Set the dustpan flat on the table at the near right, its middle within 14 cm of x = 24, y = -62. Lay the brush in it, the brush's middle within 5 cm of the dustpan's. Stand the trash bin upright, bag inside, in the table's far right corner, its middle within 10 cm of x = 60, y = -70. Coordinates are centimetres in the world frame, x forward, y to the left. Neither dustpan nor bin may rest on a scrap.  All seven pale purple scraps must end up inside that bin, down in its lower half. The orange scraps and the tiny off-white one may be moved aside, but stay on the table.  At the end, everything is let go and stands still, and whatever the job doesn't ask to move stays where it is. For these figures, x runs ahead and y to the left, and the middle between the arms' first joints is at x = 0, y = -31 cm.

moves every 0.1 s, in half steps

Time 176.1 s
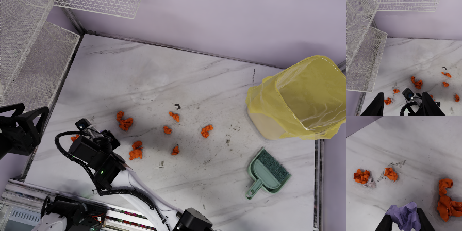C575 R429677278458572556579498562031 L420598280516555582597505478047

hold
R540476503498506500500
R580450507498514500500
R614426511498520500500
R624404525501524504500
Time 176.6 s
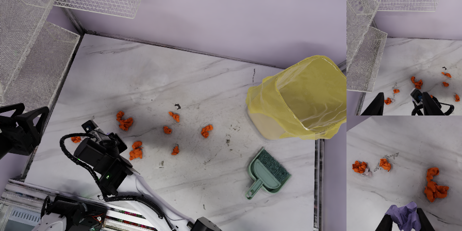C575 R439669275461574555581499559031 L420598280516555582597505478047

R630408536501528504500
R635430530500528500500
R637452522494528493500
R639464513491526490500
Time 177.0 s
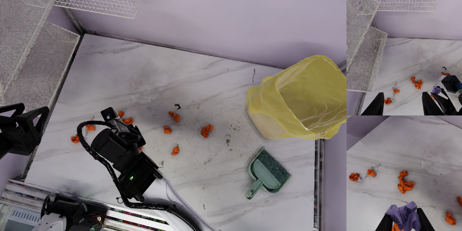C575 R458651279464570562588503548031 L420598280516555582597505478047

R641464512491526488500
R647462511491526488500
R647460511489526488500
R646460509489526488500
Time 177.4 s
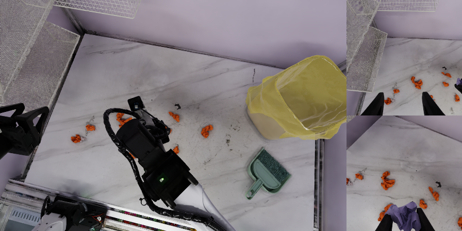C575 R478638282471570565593503537031 L420598280516555582597505478047

R644464506487526489500
R641466502486524487500
R634466502485524489500
R627458504487522491500
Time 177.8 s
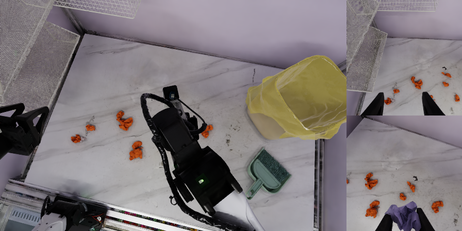C575 R499628284482572567597502524031 L420598280516555582597505478047

R612462503490518492500
R599470500490514492500
R592482498488512493500
R591488500488510493500
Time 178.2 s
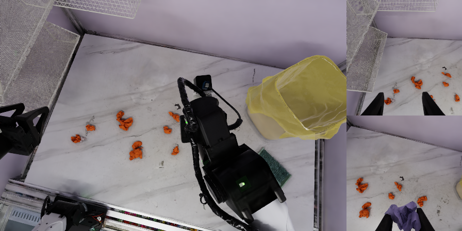C575 R514620285488573567599503514031 L420598280516555582597505478047

R593492500488510493500
R593492500488510493500
R593494502490510492500
R593498502490510494500
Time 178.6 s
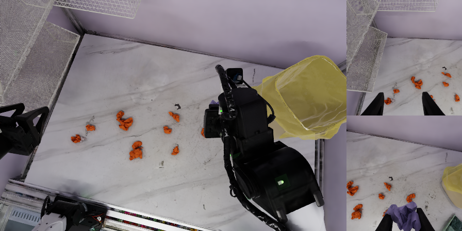C575 R529616286494575566600502506031 L420598280516555582597505478047

R595504501490510494500
R593506502490510494500
R592508504490508494500
R592508504491508496500
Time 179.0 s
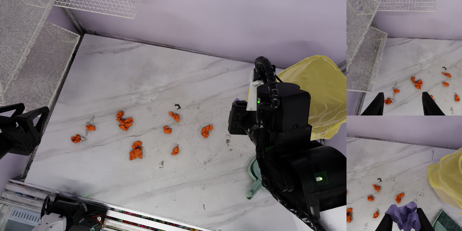C575 R544615287500576565600502498031 L420598280516555582597505478047

R592510506493508496500
R592508504493508496500
R590508505493508496500
R590508505491508498500
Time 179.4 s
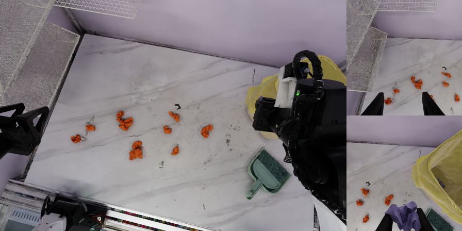C575 R559614287506576565599501490031 L420598280516555582597505478047

R590510506491508498500
R591518508489508499500
R590530513487506497500
R589540517483506498500
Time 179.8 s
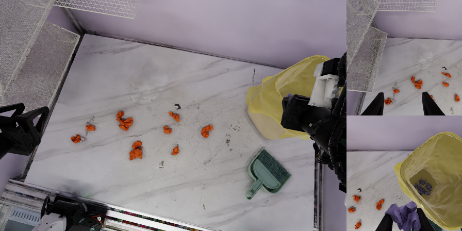C575 R573610287511574566598501483031 L420598280516555582597505478047

R589546519481506499500
R591544519482508500500
R591550517482508500500
R591554519484510502500
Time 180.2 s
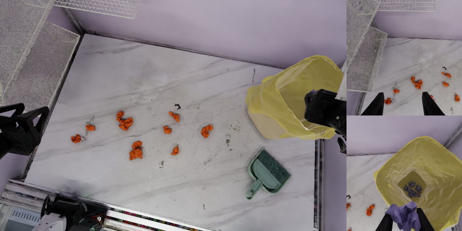C575 R588610289516575564597500475031 L420598280516555582597505478047

R580572525480506503500
R575588535476504504500
R556604544475500506500
R542618545473498507500
